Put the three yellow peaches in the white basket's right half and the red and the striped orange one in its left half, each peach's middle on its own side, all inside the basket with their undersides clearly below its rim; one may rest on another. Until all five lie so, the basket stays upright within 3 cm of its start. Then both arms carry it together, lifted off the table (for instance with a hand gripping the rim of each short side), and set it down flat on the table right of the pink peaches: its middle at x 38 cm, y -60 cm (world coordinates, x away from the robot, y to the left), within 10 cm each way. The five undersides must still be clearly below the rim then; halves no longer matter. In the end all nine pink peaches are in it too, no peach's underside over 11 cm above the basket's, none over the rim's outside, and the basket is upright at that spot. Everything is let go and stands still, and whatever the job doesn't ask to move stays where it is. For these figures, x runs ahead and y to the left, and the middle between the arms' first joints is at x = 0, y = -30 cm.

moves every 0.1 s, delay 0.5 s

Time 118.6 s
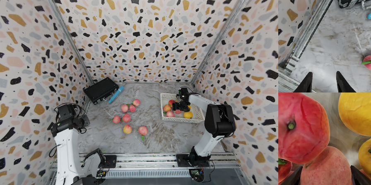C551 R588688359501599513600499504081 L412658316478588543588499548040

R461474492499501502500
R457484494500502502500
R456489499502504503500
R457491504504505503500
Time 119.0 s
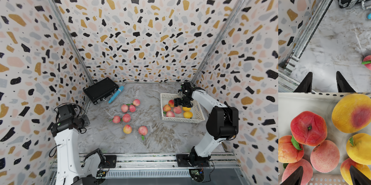C551 R588671361500599517600499503081 L412658316478588543588499548040

R457494508505505503506
R456498510505505503506
R455502513506505503505
R455504515506505502500
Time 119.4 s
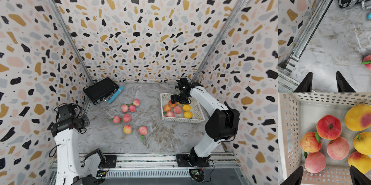C551 R578663360498599517600501506081 L412658316478588543588499548040

R456505516507506502500
R456503517507506502500
R456503517508506502500
R456503517508506502500
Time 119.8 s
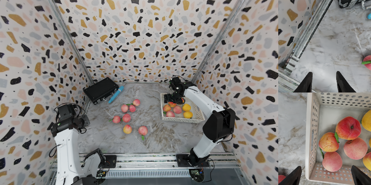C551 R562660360494598521600505506086 L412658316478588543588499548040

R456504517508506502500
R455505517508506502500
R455505517508505502500
R455505516508505502500
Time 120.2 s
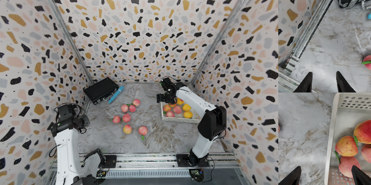C551 R550661361492597524600507505088 L412658316478588543588499548040

R455505516508505502500
R455505516508505503500
R455506516508505502500
R456507515507505502500
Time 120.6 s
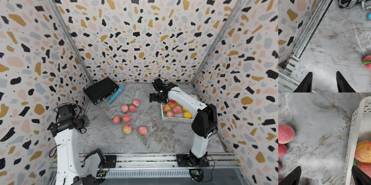C551 R534662364490595529599509504088 L412658316478588543588499548040

R469506513506505501500
R473507511505505501500
R477507510504505500500
R475507511504504500500
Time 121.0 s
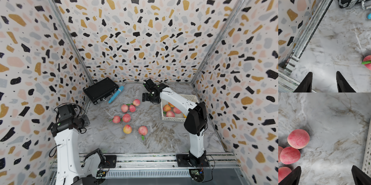C551 R520664366488593534599512504088 L412658316478588543588499548040

R479509506503503499500
R484512504502503498500
R488512504501503498500
R489511505502503498500
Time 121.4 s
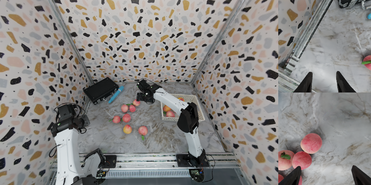C551 R510665369486592538599514503088 L412658316478588543588499548040

R490511504502503498500
R490511503502503498500
R489511504502502498500
R489511504502502499500
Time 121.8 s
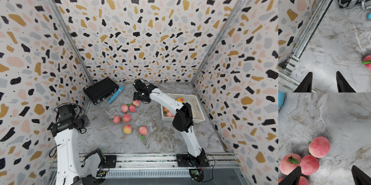C551 R504666370485591539599515503088 L412658316478588543588499548040

R492510503501502498500
R494509502501502498500
R495507502502502499500
R496507501502502499500
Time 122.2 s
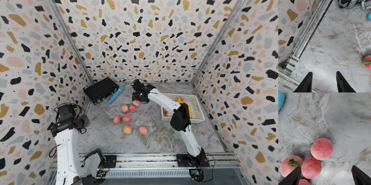C551 R502667371486591540599515502088 L412658316478588543588499548040

R496507501502502498500
R496507501502502498500
R496507501502502499500
R496507501
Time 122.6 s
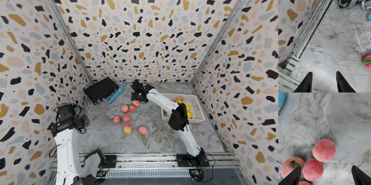C551 R500668372486591540599515502088 L412658316478588543588499548040

R496507501
R496507501
R496507501
R497506501
R498505502
R500505502
R500506502
R500506502
R500505502
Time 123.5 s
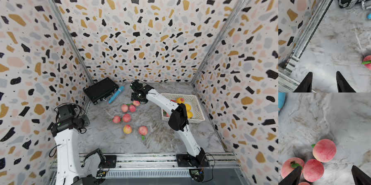C551 R499669372486590541599515501088 L412658316478588543588499548040

R500505502
R500505502
R500505502
R500505502
R500505502
R500505502
R500505501
R500505501
R500505500
R499505500
R498513501
R497521502
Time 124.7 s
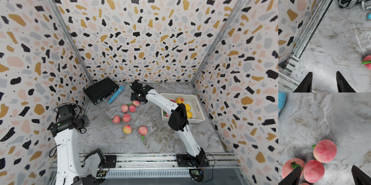C551 R499669372486590542599515501088 L412658316478588543588499548040

R495533504
R493540506
R492541509
R491540510
R491532510
R492527510
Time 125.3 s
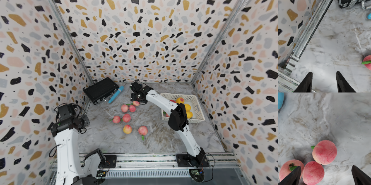C551 R499672372487590541599514500088 L412658316478588543588499548040

R494518508
R496514506
R498508504501500500460
R499506503500500500460
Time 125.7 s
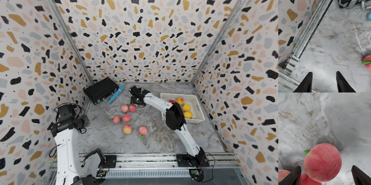C551 R498684373488591540599513500088 L412658316478588543588499548040

R500505502500500499475
R501505502500500499479
R500505502500500499479
R500504502500500499479
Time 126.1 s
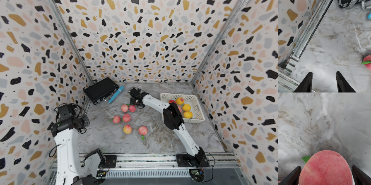C551 R496691375487590541599514500079 L412658316478588543588499548040

R502487500
R504471499
R513455496
R521443495501501500490
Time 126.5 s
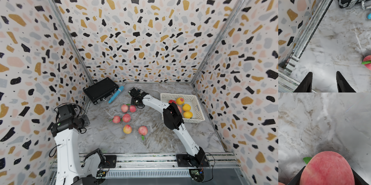C551 R496691376487590542599514500066 L412658316478588543588499548040

R530441494502502501490
R534438495503503502490
R540444499504505502490
R542453501504506501490
R544462500504507501490
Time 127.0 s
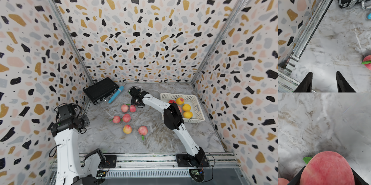C551 R497688375489591540599513500066 L412658316478588543588499548040

R544465499505507501490
R544465501507508502490
R543463504508508503490
R543463507509509504490
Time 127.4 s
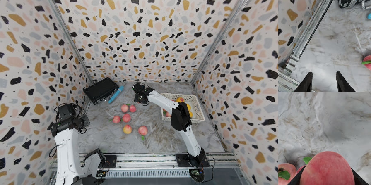C551 R505674373489590542599514497066 L412658316478588543588499548040

R544465508510509504490
R545469507509509503490
R545471506509509503490
R544473507509509503490
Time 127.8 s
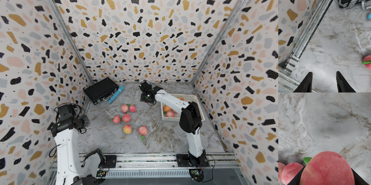C551 R519669371494590543599512490066 L412658316478588543588499548040

R545475507509508503490
R545477507510508503490
R545478507510508503490
R544479508510507502490
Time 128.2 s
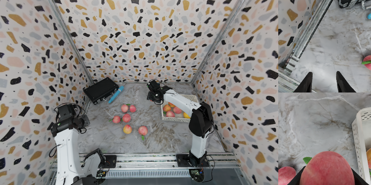C551 R531664371496588547598513483066 L412658316478588543588499548040

R544480509510507502490
R544482508510507502490
R544484507510506501490
R543485508510506501490
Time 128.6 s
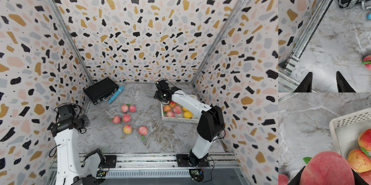C551 R545662372500586550595515473066 L412658316478588543588499548040

R542485509510506501490
R542487509510506502490
R541488509510505502490
R540490509510505502490
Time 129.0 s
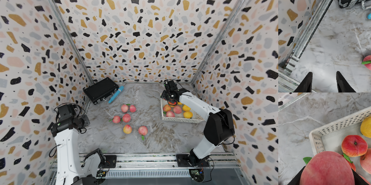C551 R562662373505584554591518463066 L412658316478588543588499548040

R539490510511504502490
R538492510511504502490
R538493511511504502490
R536493512511504502490
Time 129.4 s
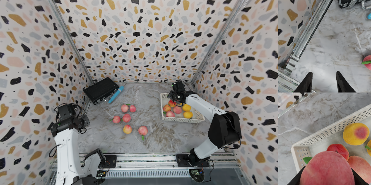C551 R574663374510582556588519456066 L412658316478588543588499548040

R536495513511503502490
R535499513510502501490
R535504513509501501490
R533510514508500501490
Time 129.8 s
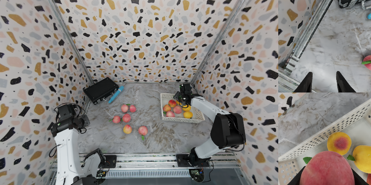C551 R591667374516580558582521448066 L412658316478588543588499548040

R531517514506499500490
R527520513505497500490
R521519513505496500490
R515512512506496500490
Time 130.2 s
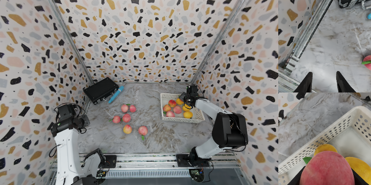C551 R603670376520576561578526442066 L412658316478588543588499548040

R510509512506496500490
R506507511506496500490
R505506510505496500490
R504504508504496500490
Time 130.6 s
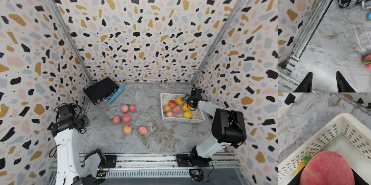C551 R614678377522576561575527440066 L412658316478588543588499548040

R503504507504497500490
R502504505503497500490
R501506504502497500490
R500506502501497500514
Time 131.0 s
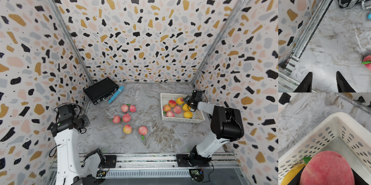C551 R617683379521575563575528441066 L412658316478588543588499548040

R500505501501497500512
R499505500500497501510
R499506499499497501500
R499506499499497501500
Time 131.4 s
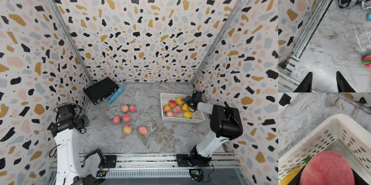C551 R618685380522573565576529442066 L412658316478588543588499548040

R499506499499497501500
R499502497499497501500
R499498495
R499498495
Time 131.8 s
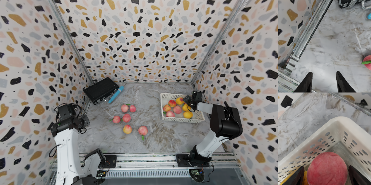C551 R619685381522572566576530443077 L412658316478588543588499548040

R499499495
R498499495
R498499495
R498499495
R498498496
R498498496
R499498496
R499498496
R499498496
R499498497
R499497497
R499497497
R499497497
R499497497
R499497497
R499498498
R499497499
R500497501
R500497501
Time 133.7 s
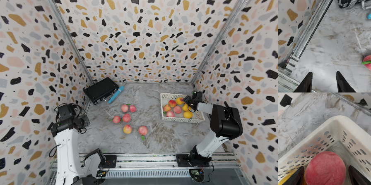C551 R619685380522572566577529443077 L412658316478588543588499548040

R500497502
R500497501
R500497502
R501497502
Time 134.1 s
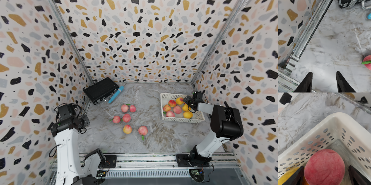C551 R619685379520573565577529444077 L412658316478588543588499548040

R501497502
R499480499
R499462496
R491451491
R484443492503499498500
R475452492503496498500
R467464492501495497500
R463475492500492496500
R462481492500491495500
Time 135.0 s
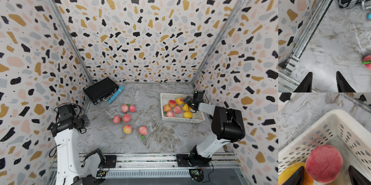C551 R618684377519575564577529443077 L412658316478588543588499548040

R462484493500488494500
R461487492499486492500
R461490493499483491500
R460492493499482491500
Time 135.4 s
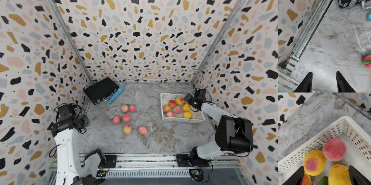C551 R610669373516573566581529449077 L412658316478588543588499548040

R460493494500481491500
R458493494500480491500
R457494495500479491505
R456494496500479491505
